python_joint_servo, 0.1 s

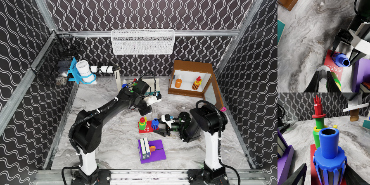R joints 19 124 30 75 -63 -13, 281 -49 41, 11 98 -14, 99 -12 -7, 66. L joints -37 107 89 -46 17 28, 333 -5 148, 17 -48 -86, -93 -36 2, 15. Camera -122 51 888, 62 1 -78, 0 -100 -1
right.servo_j([0.327, 2.171, 0.516, 1.318, -1.107, -0.230])
right.gripper.move(0.066)
left.servo_j([-0.652, 1.860, 1.553, -0.799, 0.290, 0.493])
left.gripper.move(0.015)

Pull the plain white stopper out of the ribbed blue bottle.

right.servo_j([0.275, 2.124, 0.507, 1.339, -1.155, -0.256])
left.servo_j([-0.560, 1.769, 1.316, -0.408, 0.430, 0.499])
left.gripper.move(0.000)
